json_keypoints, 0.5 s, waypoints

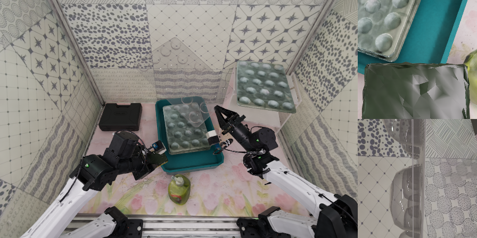R 331 -92 396, 68 66 33, -32 -14 94, 4. L 186 154 268, 46 -49 -74, -85 -48 -22, 51. Camera -119 55 884, 64 0 -77, 0 -100 0
{"right": {"points": [249.5, -170.9, 356.4, 334.7, -90.6, 385.1, 327.1, -93.9, 407.3]}, "left": {"points": [130.1, 212.7, 356.8, 155.6, 136.9, 260.6, 216.0, 170.7, 276.1]}}

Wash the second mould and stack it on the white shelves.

{"right": {"points": [234.5, -197.9, 390.6, 343.7, -148.0, 400.1, 340.3, -148.2, 419.9]}, "left": {"points": [155.6, 223.8, 351.0, 150.2, 149.8, 251.0, 215.0, 161.3, 261.2]}}
